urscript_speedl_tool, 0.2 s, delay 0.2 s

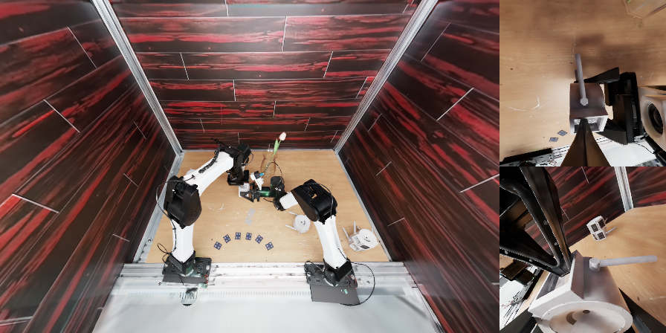R -37 710 403, -99 6 8, 10 53 84, 72. L -43 659 407, 17 99 1, 98 -17 -5, 0. Camera 795, 0 78 63, 100 1 0

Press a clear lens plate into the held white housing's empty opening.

speedl(in_tool([0.000, 0.000, 0.000, 0.02, -0.01, 0.00]), a=5) # right
rq_move(172) # right
speedl(in_tool([0.001, -0.002, -0.001, 0.00, 0.00, 0.01]), a=5) # left
rq_move(255) # left
